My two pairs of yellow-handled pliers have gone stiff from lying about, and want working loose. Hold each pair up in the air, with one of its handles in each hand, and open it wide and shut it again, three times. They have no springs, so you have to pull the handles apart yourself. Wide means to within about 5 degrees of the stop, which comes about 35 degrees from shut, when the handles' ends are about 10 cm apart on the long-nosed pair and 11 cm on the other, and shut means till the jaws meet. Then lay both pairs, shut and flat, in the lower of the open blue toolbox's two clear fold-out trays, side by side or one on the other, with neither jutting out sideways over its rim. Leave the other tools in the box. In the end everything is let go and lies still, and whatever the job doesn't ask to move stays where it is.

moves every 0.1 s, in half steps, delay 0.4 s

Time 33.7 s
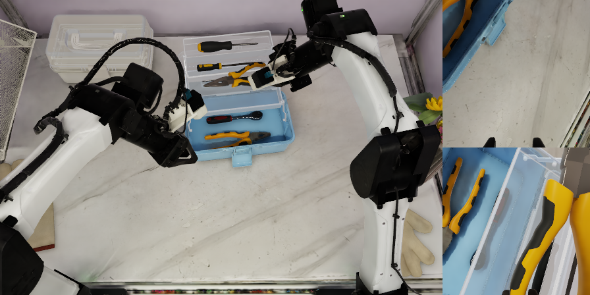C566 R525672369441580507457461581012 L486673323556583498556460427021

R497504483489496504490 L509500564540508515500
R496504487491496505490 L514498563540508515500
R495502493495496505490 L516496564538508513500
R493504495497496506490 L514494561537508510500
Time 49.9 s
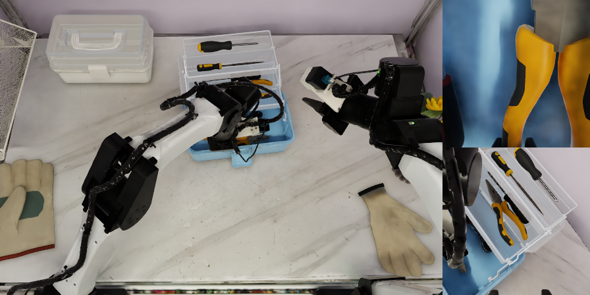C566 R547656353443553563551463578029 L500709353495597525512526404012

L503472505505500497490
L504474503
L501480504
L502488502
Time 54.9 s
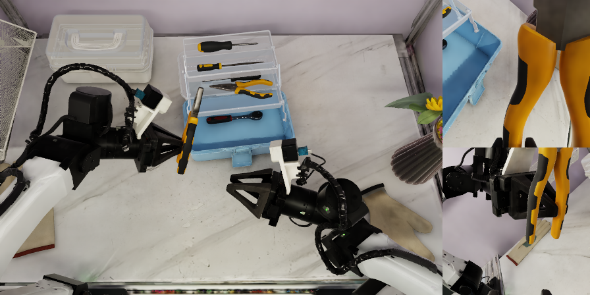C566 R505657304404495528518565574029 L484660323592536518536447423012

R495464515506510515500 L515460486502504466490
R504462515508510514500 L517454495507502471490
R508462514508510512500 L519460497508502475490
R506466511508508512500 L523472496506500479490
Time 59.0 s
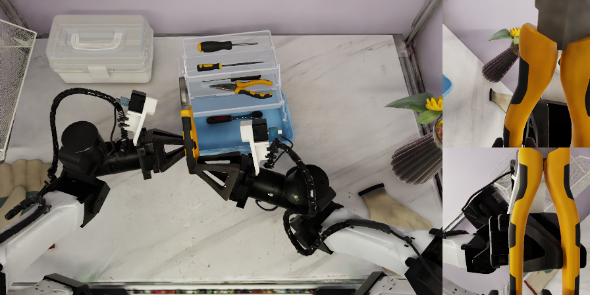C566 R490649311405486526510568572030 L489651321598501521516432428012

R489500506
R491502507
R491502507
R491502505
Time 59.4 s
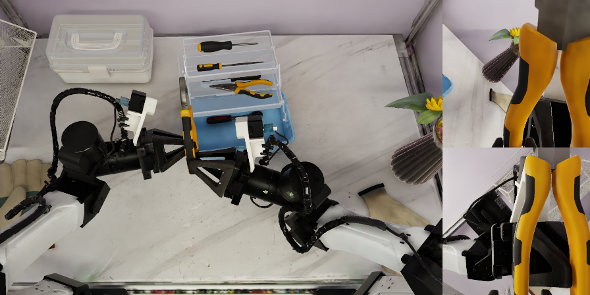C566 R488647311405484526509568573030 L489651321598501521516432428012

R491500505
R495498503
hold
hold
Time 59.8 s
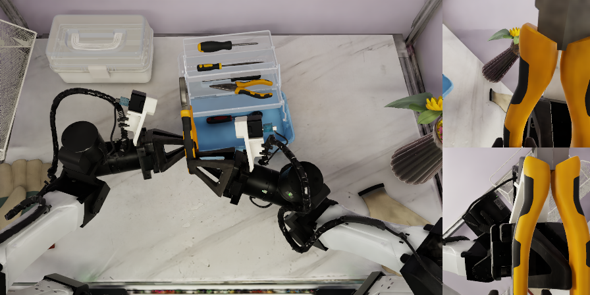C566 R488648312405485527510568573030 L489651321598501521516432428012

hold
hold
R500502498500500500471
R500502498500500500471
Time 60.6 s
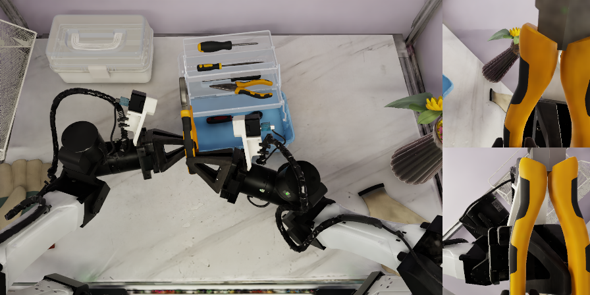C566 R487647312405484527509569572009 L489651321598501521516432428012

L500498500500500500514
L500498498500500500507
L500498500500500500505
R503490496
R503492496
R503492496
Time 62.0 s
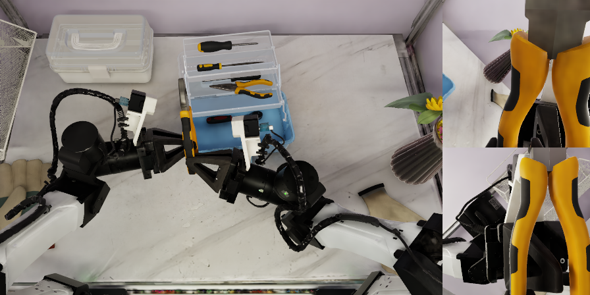C566 R487649312405485527510569572009 L489651321598501522517432428019

L506498499500502500490
L506498499500502500490
R497486493482502499492 L506504511516500501490
R496474485466504498492 L506508521533498499490
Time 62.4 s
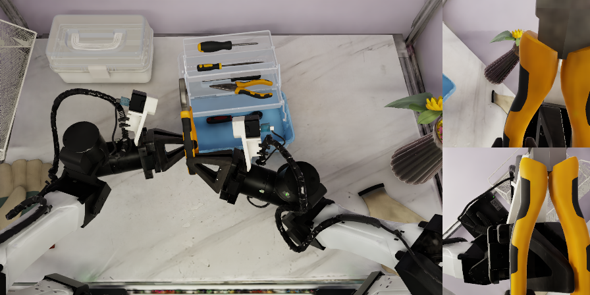C566 R487648312405485527510568572009 L490651321597501523518433428012

R493464481452506498492 L505512531549496500490
R489460482443506498492 L500512536555492501490
R486462485447504499492 L494510535553492501490
R486464489454502498492 L492506533546492502490
R487478494468500499492 L492504523532494501490
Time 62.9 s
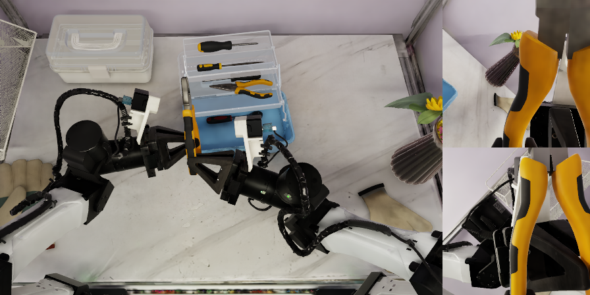C566 R488645311406488533513576564009 L491651323598498522517441421012

R489488496480498499492 L492502513522494502490
R489488494487496502492 L490504509518494503490
R489486494489494504492 L488502508516494503490
R490500498506492503492 L489500496500496502490
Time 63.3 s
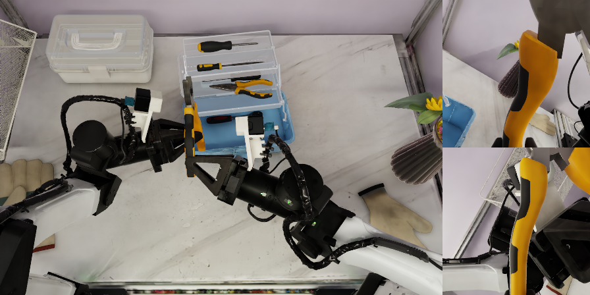C566 R488641309408497538516587546009 L492652328597493522517457411012

R494516501524490504492 L489498484484498501490
R497528508540488505492 L489494472467500502490
R500542512554486503492 L493494460451502502490
R503546519560488502492 L498492455441506500490
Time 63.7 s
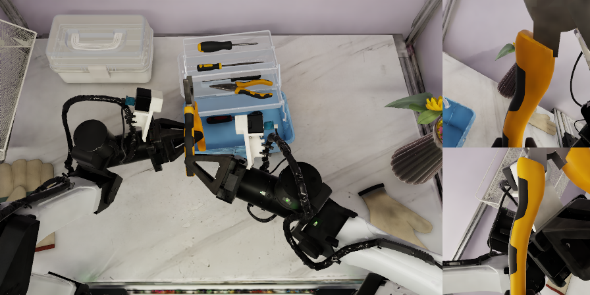C566 R487641309408497538516588545009 L492652328597493522517457411012

R505548519563488501492 L500490451437508499490
R504540513551492501492 L503494458447508499490
R505530507540496501492 L506494463458508499490
R506520503527498498492 L509498471470508499490
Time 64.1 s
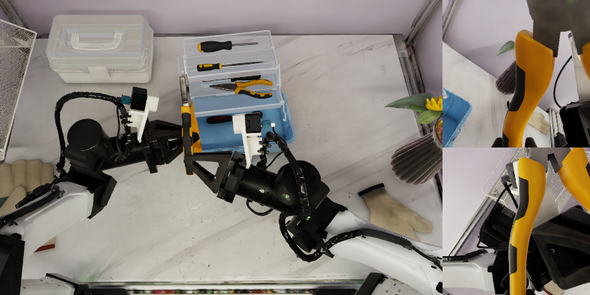C566 R487644311406489531511578561009 L490651325597498524519445419012

R506520503519502497492 L511500473474510498490
R506522503515504494492 L510500475476510498490
R505522505513504494492 L510502475476512498490
R505512497497506493492 L512508488494510497490
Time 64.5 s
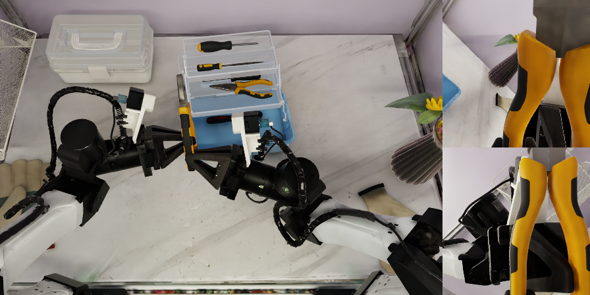C566 R487647313405481524506567574009 L489649322597502526520434428012

R502500486481508493492 L513514498511508498490
R501492482469510493492 L513516506523506498490
R499488480463508494492 L510518510531502499490
R499490484466508494492 L507518509528500501490
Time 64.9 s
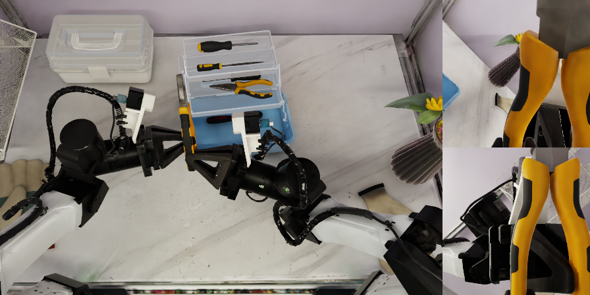C566 R487647313405481524505566575009 L489649322597502526520433428012

R496498489477504494492 L503516505518500501490
R493498493481502495492 L499512504516498501490
R493500495481500495492 L499512506516498501490
R493498495479500494492 L498514510518498501490
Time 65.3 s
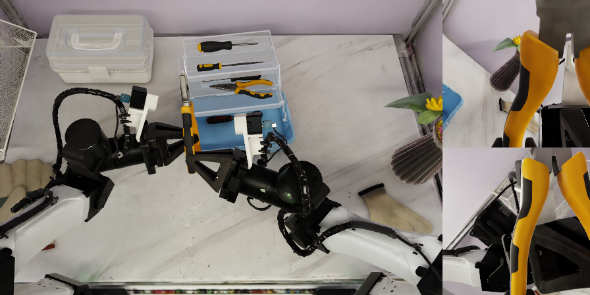C566 R487643310406488533511579561009 L491651325597497524518445418012

R493496495479502494492 L498512510520498501490
R491496492479502494492 L498510510522498502490
R493500495487500496492 L499508506518498501490
R494502497492500497492 L497508504512498502490
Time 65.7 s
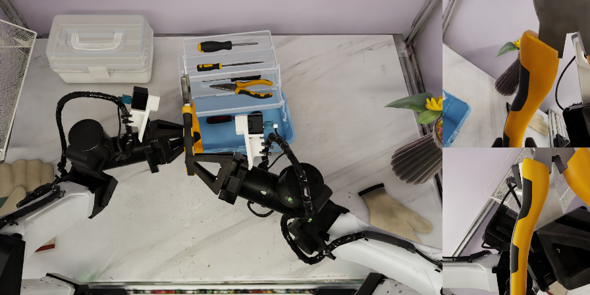C566 R487641309407491535512585552009 L491652327597495525519452414012

R494500497 L498504502510498502490
R495498495 L498502502510498502490
R495498495 L496502501510498502490
R495498495 L496502501510498502490
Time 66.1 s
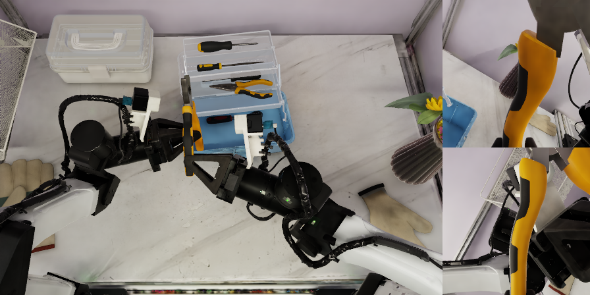C566 R487641309407496537514587546009 L491652328597494524519456412012

R495498495 L498502502510498502490
R495498495 L498502502510498502490
R495498495 L498502502510496502490
R496512501514494500492 L496500489494500501490
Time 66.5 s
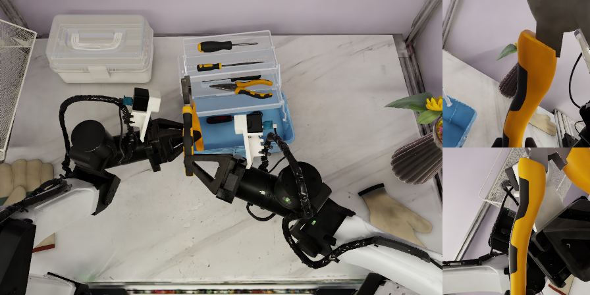C566 R487641309407496537515588546009 L491652328597494524519456412012

R499526506532492501492 L496498477475502502490
R500536512548488502492 L496494465459504501490
R503548517559488500492 L500492453445506501490
R505550519563490499492 L503492450437508499490
R506550521563492499492 L505490446433512499490
R506540513545496500492 L507496457447512499490
R507528505529500499492 L510500465462510498490
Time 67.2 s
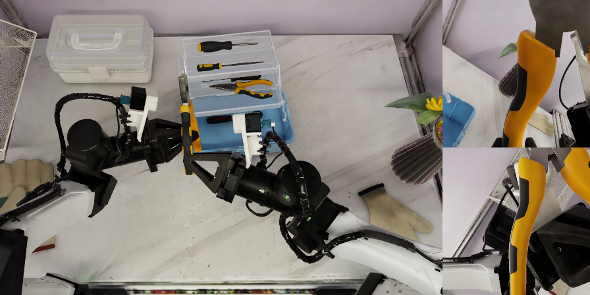C566 R487644311406488531510578562009 L489651326597498525520445419012

R508520501517502497492 L513500472472512497490
R508522503515504494492 L513500474474512498490
R507522505515504494492 L513502474474512498490
R507522505513504494492 L513502474474512498490
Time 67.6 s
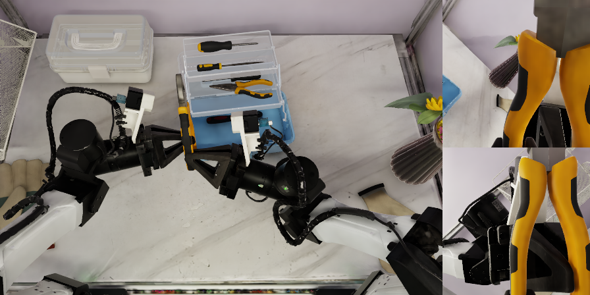C566 R486647313405481524506567574009 L489649323597502526521434427012

R505510495497506493492 L513508486492510499490
R504500487481508493492 L513514496509508497490
R501488480465510492492 L513518508525506498490
R500482476453510492492 L511522516536502500490
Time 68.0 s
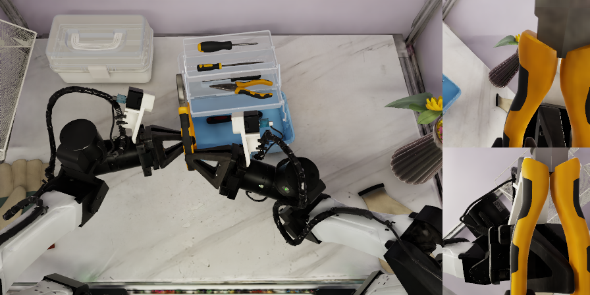C566 R487647313405481524505566575009 L489649323597502526520434428012

R497478479448510493492 L509520520542500501490
R493476481448508493492 L504518525544498501490
R492484488458504495492 L501516520535498500490
R493492493470502495492 L500512514524498500490
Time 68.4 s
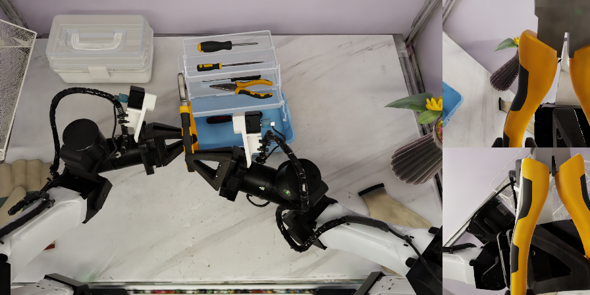C566 R487643311406486531510576564009 L490650325597498525519444420012

R495492495484500497492 L499508508516498501490
R495488491491498503492 L497500506516496503490
R497500495510494504492 L497496493500498502490
R500514500528490505492 L497496483483498503490
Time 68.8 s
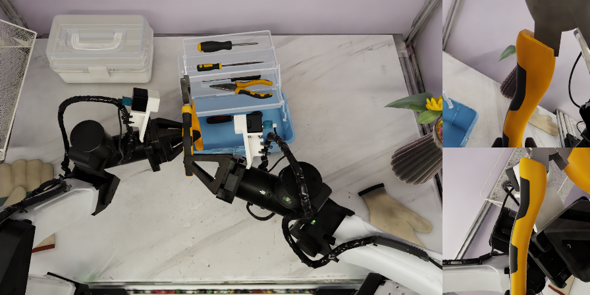C566 R487641309408498538516588544009 L491653328597493523518457411012

R500514500526490504492 L497496483485498504490
R501524504536490504492 L496498475471502503490
R501534508538492500492 L499502471463504502490
R503538509540494501492 L501502468457506501490
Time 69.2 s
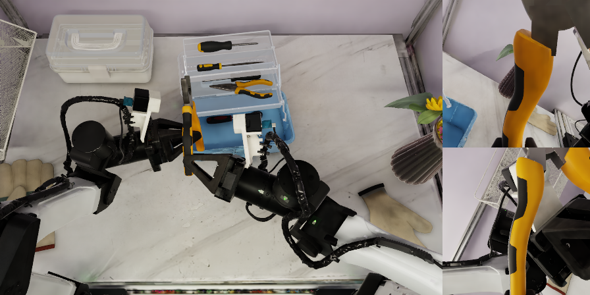C566 R487641309407497538516588545009 L491653328597493523518457412012

R503530505533496499492 L503502470464506498490
R503528505529496499492 L505502470466506498490
R503528507527496498492 L505502470464506498490
R505530507529496499492 L505502468462506498490
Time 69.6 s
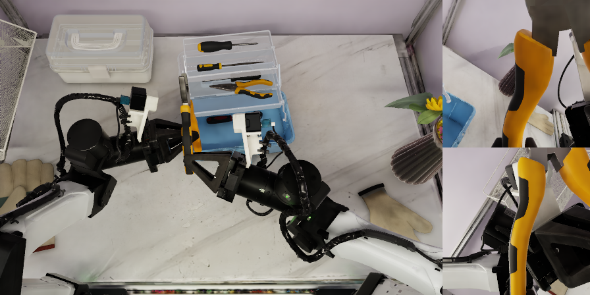C566 R487643311406490533511581558009 L490651326597497525520450416012

R505530507531496499492 L506500466460508497490
R505530507531498497492 L508500467460508497490
R505526505525498498492 L507502471466508498490
R506522501519500497492 L509504473472508499490
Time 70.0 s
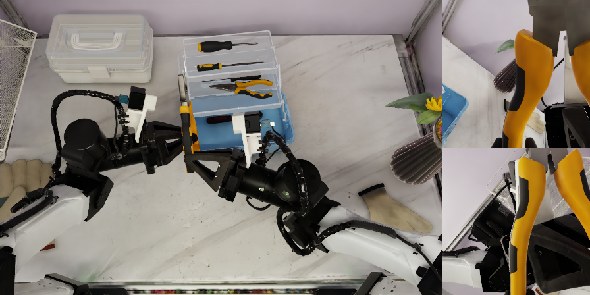C566 R487645312405486529509574567009 L489650324597499525520442421012

R504518499513500498492 L510506477478508498490
R506516499511502498492 L510506479480508499490
R504516499511502498492 L510506479480508499490
R504516499511502498492 L510506479480508499490
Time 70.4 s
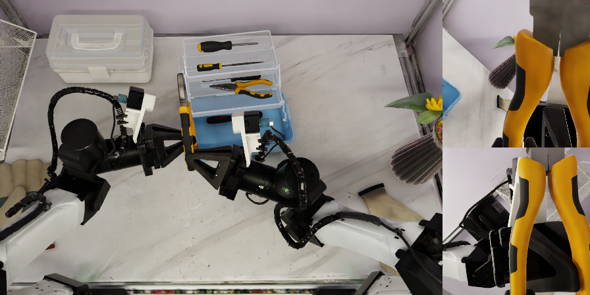C566 R487647313405483526508569572009 L489649323597501525519436425012

R504516499511502498492 L509506481480508499490
R504516499511502498492 L510506479480508499490
R504516499511502498492 L510506479480508499490
R506520503515500496492 L510504477476508498490
R505524505521500497492 L509502473470508499490
R505522505521500497492 L509502473470508499490
R506520503517502497492 L510502475474508498490
R506522503515504494492 L510504475474510498490
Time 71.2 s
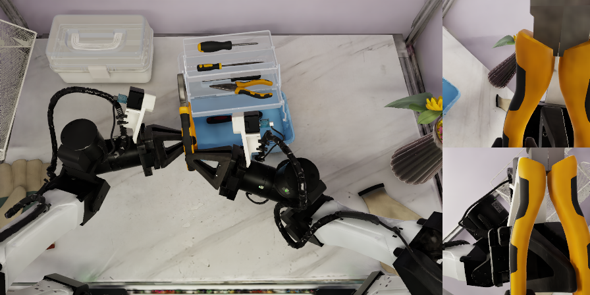C566 R487647313405483526508569572009 L489649323597501524519436426012

R505522505513504494492 L510504475476510498490
R506518503509504493523 L512506480480510497490
R506516499503506494523 L511508482486510498490
R523520494503504494519 L511508484486508498490
